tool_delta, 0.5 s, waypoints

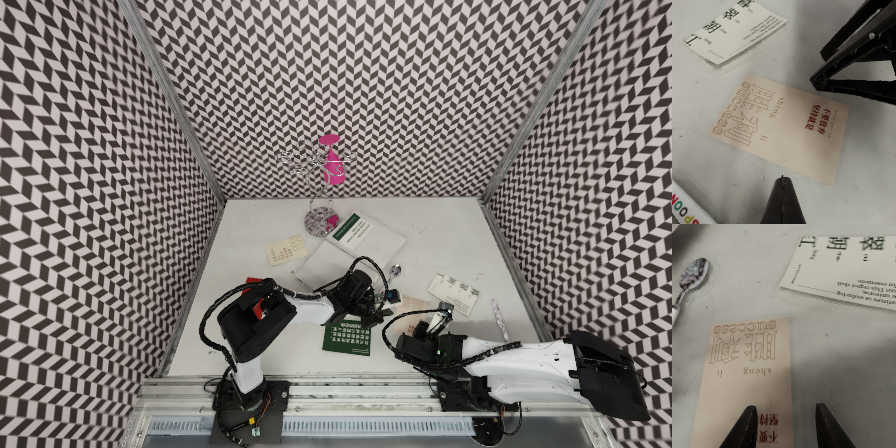R 261 830 278, 17 66 73, 94 12 -33, 36. L 149 830 317, 81 58 4, 5 0 -100, 0. Camera 881, -1 78 63, 100 1 0

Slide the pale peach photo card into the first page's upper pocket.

R470497515500499498499 L475507517499499500500
